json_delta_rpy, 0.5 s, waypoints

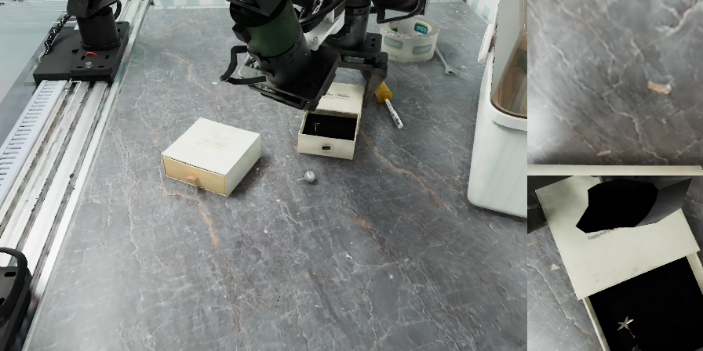R 327 9 69, 32 44 -84, 79 -61 -1, 10. L 389 100 23, -2 1 -100, 96 -28 -2, 79. Camera 247 -517 388, 4 77 -64, 100 -6 -1

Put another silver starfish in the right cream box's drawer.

{"right": {"position": {"x": 54.4, "y": -2.0, "z": 8.9}, "rotation": {"roll": 5.9, "pitch": -4.8, "yaw": 19.9}, "grip": 0.00}, "left": {"position": {"x": -0.1, "y": 0.1, "z": 0.0}, "rotation": {"roll": -0.3, "pitch": -0.4, "yaw": -0.1}, "grip": 0.84}}
